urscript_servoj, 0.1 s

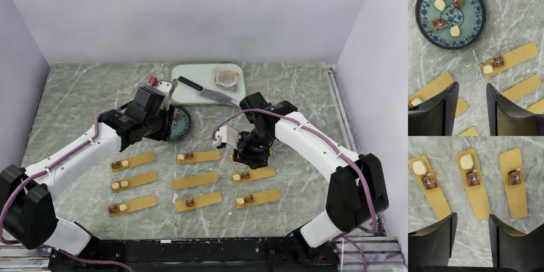R joints 27 89 68 -61 -13 -59, 248 -169 112, 3 27 -96, 100 -5 2, 40. L joints -35 84 66 -29 -8 -16, 323 93 167, 63 -28 -72, -31 -95 9, 36. Camera -179 6 955, 52 -3 -85, -2 -100 3
servoj([0.4677, 1.5455, 1.1849, -1.0607, -0.2335, -1.0356]) # right
rq_move(139) # right
servoj([-0.6082, 1.4734, 1.1575, -0.5122, -0.1356, -0.2754]) # left
rq_move(150) # left

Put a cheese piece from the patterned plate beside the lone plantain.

servoj([0.3341, 1.4074, 1.1712, -1.1775, -0.2538, -0.9969]) # right
rq_move(140) # right
servoj([-0.5669, 1.6418, 1.2663, -0.4940, -0.1846, -0.3195]) # left
rq_move(154) # left
